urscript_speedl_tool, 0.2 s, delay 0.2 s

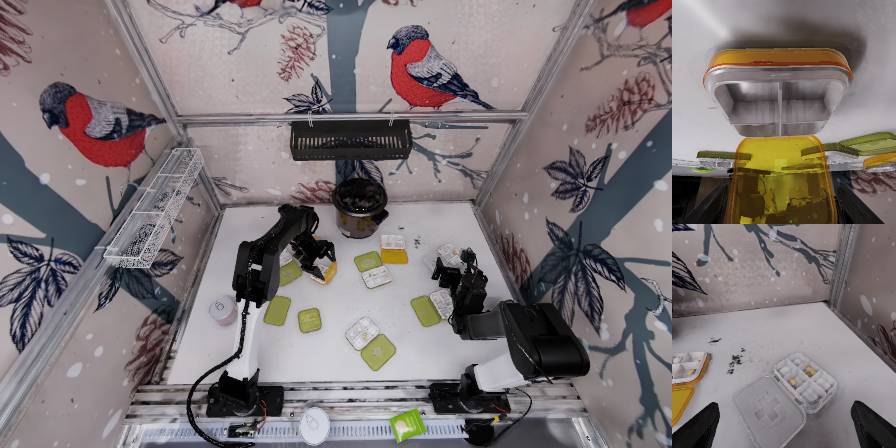R 381 781 489, 17 23 96, 98 1 -18, 91. L -38 819 494, 52 80 -29, 51 -2 86, 71. Camera 887, -1 76 65, 100 1 0

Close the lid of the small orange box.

speedl(in_tool([0.000, 0.000, 0.000, 0.00, 0.00, 0.00]), a=5) # right
rq_move(0) # right
speedl(in_tool([0.015, -0.004, -0.003, 0.01, 0.03, -0.04]), a=5) # left
rq_move(65) # left
